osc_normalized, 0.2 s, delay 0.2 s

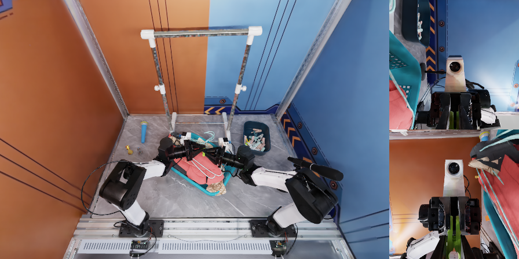R 289 6 212, 36 93 -3, -4 -2 -100, 17. L 317 18 211, 23 -97 -1, 3 0 100, 12. Camera -127 57 878, 64 0 -76, 0 -100 0

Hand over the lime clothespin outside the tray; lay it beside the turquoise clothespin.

[-0.003, -0.002, 0.001, 0.000, 0.000, 0.000, 0.23, -0.001, 0.002, -0.004, 0.003, 0.005, 0.001, 1.00]
